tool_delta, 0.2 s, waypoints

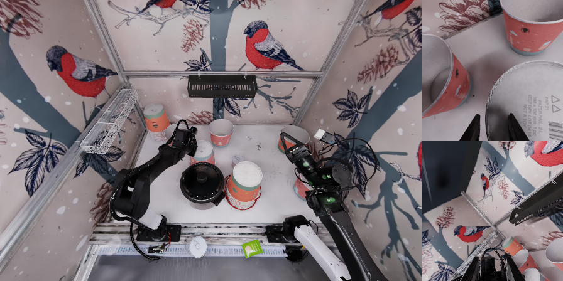R 258 409 376, -51 -36 78, 43 68 60, 27. L -110 695 565, 21 68 70, 91 12 -39, 27. Camera 849, 0 75 66, 100 0 0

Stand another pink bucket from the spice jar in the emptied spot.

R500500500499500500501 L504500509501503500500
